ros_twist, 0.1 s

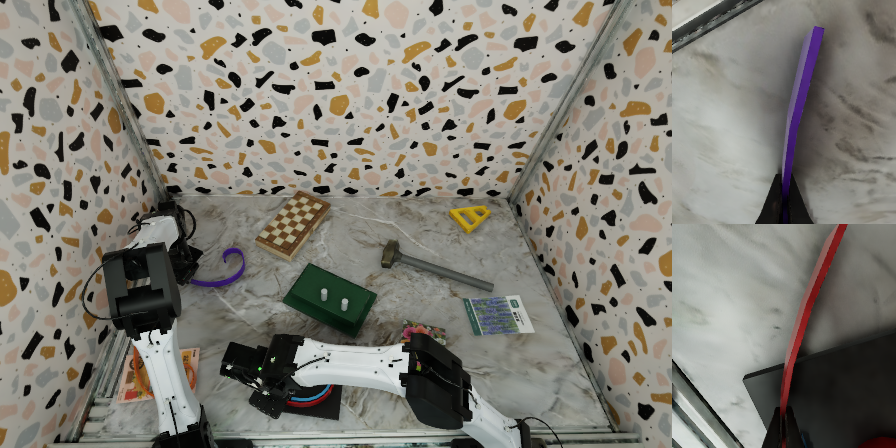R 116 170 34, 7 14 -99, 90 -44 0, 3. L 417 433 15, 4 8 -100, 93 -38 0, 3. Camera -125 75 882, 65 -4 -76, -1 -100 4

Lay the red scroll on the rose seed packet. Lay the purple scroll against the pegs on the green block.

right_twist: {linear: {x: 0.000, y: 0.001, z: 0.022}, angular: {x: 0.00, y: 0.00, z: 0.00}}
right_gripper: {position: 0.000}
left_twist: {linear: {x: 0.002, y: -0.003, z: 0.020}, angular: {x: 0.00, y: 0.00, z: 0.00}}
left_gripper: {position: 0.000}
